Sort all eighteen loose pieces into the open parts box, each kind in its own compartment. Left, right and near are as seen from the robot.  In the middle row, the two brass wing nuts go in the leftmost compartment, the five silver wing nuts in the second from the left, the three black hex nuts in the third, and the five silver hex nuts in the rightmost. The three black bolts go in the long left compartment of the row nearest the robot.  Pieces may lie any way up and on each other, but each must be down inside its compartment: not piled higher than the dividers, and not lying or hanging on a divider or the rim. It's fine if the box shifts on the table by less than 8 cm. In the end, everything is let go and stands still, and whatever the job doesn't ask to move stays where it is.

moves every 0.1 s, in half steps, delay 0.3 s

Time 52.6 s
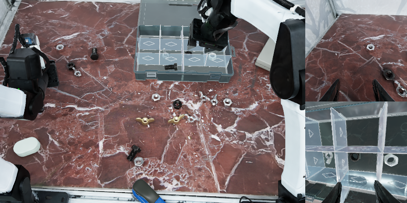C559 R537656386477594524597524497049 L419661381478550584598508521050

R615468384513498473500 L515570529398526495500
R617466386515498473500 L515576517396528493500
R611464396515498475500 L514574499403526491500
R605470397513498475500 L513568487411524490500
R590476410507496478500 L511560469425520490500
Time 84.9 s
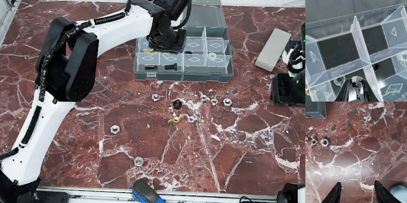C559 R580646336502596528600499496049 L518669398530587539593482468021

L502494500
L502494500
L502494502
L500494502
L500496502
L502496500
L502496500
L500496502
L500496502
L500496502
L500496500
L500496502
L500496502
L500496500
L500496500500500500514
L500496500500500500506
L498484498
L496470494
L485430489
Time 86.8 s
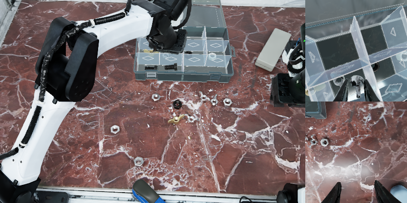C559 R580646336502596528600499496049 L518669398531587539593482467030

L475392481
L419382476490502508523
L369382478487504515523
L321418483481504521512
L297458480477504525500
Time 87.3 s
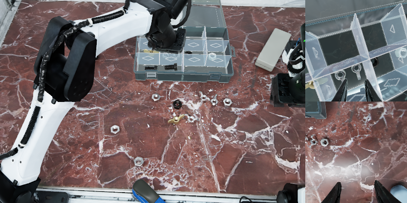C559 R580646336502596528600499496049 L516663395529589535593483467037

L298504464469508530500
L309528451465514530500
L317536449465518528500
L319532449467518526500
L326528454469516524500
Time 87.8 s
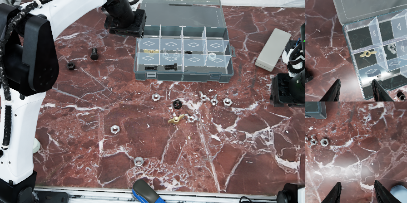C559 R580646336502596528600499496049 L479655395517596524595491471049

L332528456471516523500
L358532461475516521500
L380542460475516519500
L424548464481514515500
L456558468483512511500
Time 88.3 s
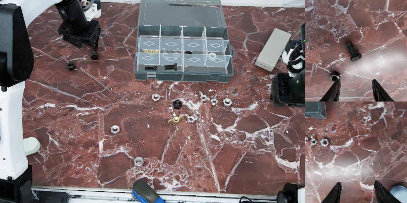C559 R580646336502596528600499496049 L445663391506600507595497468049

L479566473484508509500
L487566483488506507500
L491560484490504504500
L491552484490502504500
L491538486492502504500
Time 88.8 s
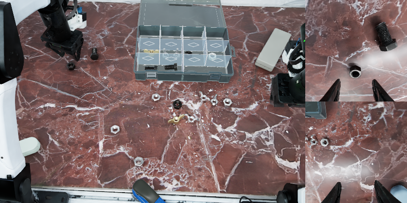C559 R580646336502596528600499496049 L436671389501600502593499463049

L491530484492502504500
L491524482490500504500
L491522480488500505500
L491520480488500505500
L491520478488500505500
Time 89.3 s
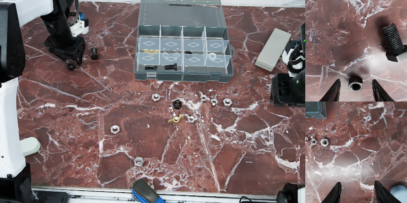C559 R580646336502596528600499496049 L436675389501600503593500463049

L491516480490500504500
L493508482492500502500
L495506486494500502500
L498504490
L498502494
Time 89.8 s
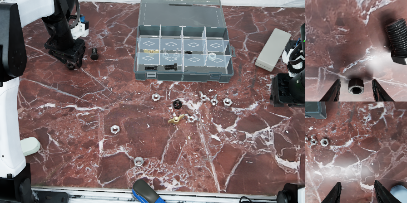C559 R580646336502596528600499496049 L436677388500600500593500463049

L498502496
hold
hold
hold
hold
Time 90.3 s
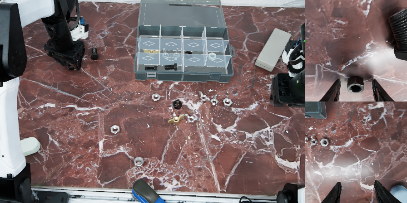C559 R580646336502596528600499496049 L435678386499600498593500462049

L500500502500500500463
L500500502500500500463
L500500502500500500481
L500498502500500500490
L500498502500500500490
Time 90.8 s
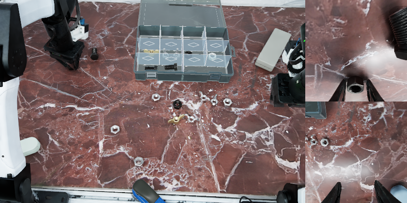C559 R580646336502596528600499496049 L435678386499600498593500462023

L500498502500500500490
L500486502
L500472502
L528444507506500496490
L557418513512498493490
L609404519523498489490
L653394523531496484490
L683394523537494478490
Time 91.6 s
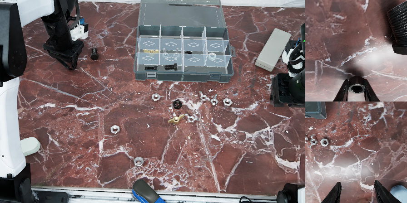C559 R580646336502596528600499496049 L436675386499600496593500463023

L692392531543490474490
L688400537545486470490
L686406541544484468490
L690410545546484468490
L694420547546484466490
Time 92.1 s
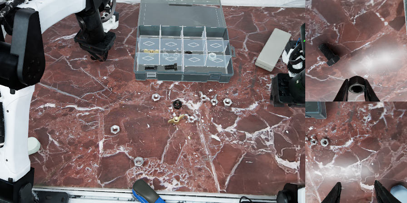C559 R580646336502596528600499496049 L468666387505599510592500460023

L696440547544484468490
L692462545541484470490
L684472545539484470490
L676470546539484470490
L652470545537484470490
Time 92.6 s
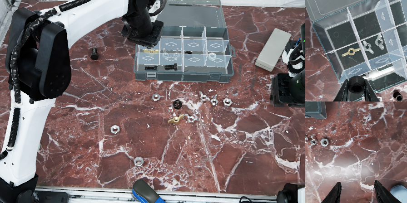C559 R580646336502596528600499496049 L505657391519593532592494462023

L630474542535486472490
L584486534527488477490
L553494527521490481490
L529498527517492483490
L523504527517492485490
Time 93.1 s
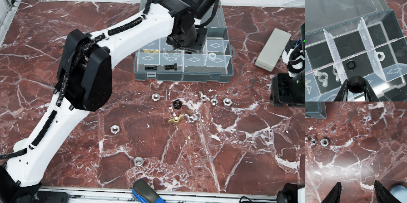C559 R580646336502596528600499496049 L533663394526585545593491464023

L523502523515494485490
L519500513512496489490
L516496503508498492490
L514496497504500494490
L512494495
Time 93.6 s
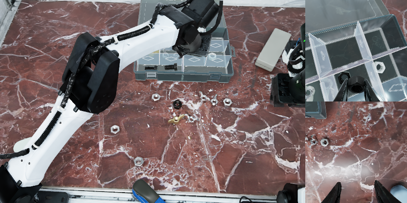C559 R580646336502596528600499496049 L535667398528581551594489467023

L510492494
L510492494
L510492492
L510492492
L510492494
L504492494
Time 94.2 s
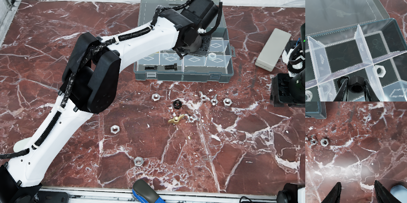C559 R580646336502596528600499496049 L535668399529580553594488468023

L504492492
L504490494
L504492494
L504492494
L502490494
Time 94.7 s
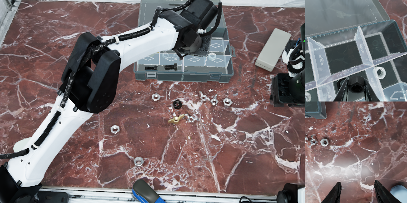C559 R580646336502596528600499496049 L535668399529579553594487468023

L502492494
L502492496
L502492496
L504492498
L504492500
L504494500
L504492502
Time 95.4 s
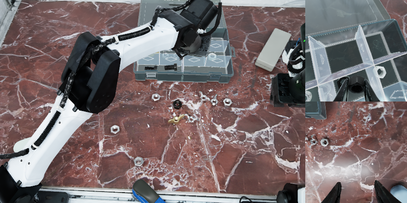C559 R580646336502596528600499496049 L535668399529580552594487468023

L504494502
L504494502
L504494502
L504494502
L504494502
L504494502
L504494502
L502494504
L502496504
L502496504502500498514
L502496504502500498506
L500484500
L496474498
L487442487500500502500
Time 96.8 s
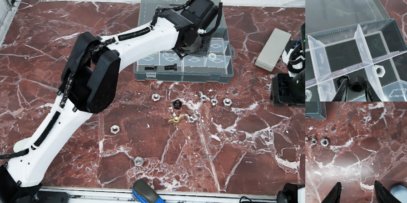C559 R580646336502596528600499496049 L535667398529580552594487468032

L479412479500500504500
L463410436493518522516
L451420396486536539516
L441456361476552551509
L434500341469562558500
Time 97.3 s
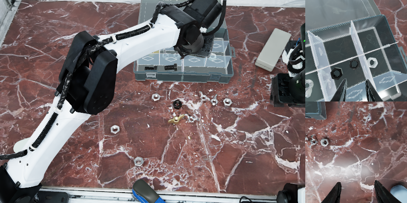C559 R580646336502596528600499496049 L535660392528583548593489464036

L426546331461566562500
L418572332457570562500
L423580348457566554500
L429574361458562546500
L445568397467548532500
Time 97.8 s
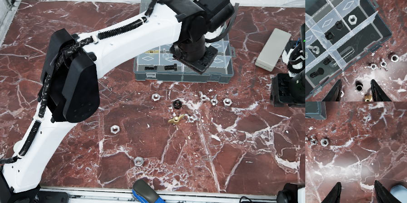C559 R580646336502596528600499496049 L527654361516596524572506431044

L456566422473538523500
L468562460483522513500
L479556487490510506500
L488554503
L492554510
